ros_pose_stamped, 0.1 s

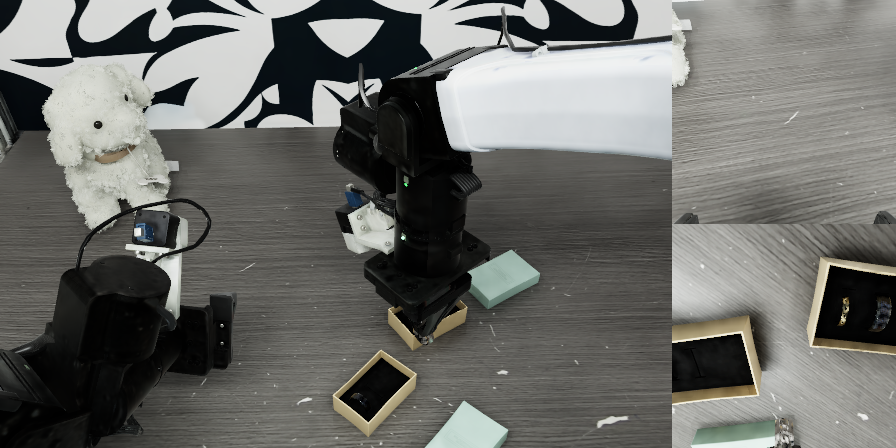R 265 -83 88, -1 -1 -100, 65 -76 0, 7. L 292 154 91, 90 -12 -42, -14 -99 -1, 76. Camera -138 -25 570, 75 5 -66, 3 -100 -4
right_pose: {position: {x: 0.2648, y: -0.0827, z: 0.0876}, orientation: {x: 0.938, y: 0.346, z: -0.008, w: 0.005}}
right_gripper: {position: 0.0072}
left_pose: {position: {x: 0.2922, y: 0.1536, z: 0.0915}, orientation: {x: 0.840, y: -0.062, z: 0.537, w: 0.034}}
left_gripper: {position: 0.0758}

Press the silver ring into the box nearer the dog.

right_pose: {position: {x: 0.2417, y: -0.0415, z: 0.0875}, orientation: {x: 0.909, y: 0.417, z: -0.003, w: 0.006}}
right_gripper: {position: 0.0022}
left_pose: {position: {x: 0.2922, y: 0.1535, z: 0.0915}, orientation: {x: 0.840, y: -0.061, z: 0.538, w: 0.035}}
left_gripper: {position: 0.0764}
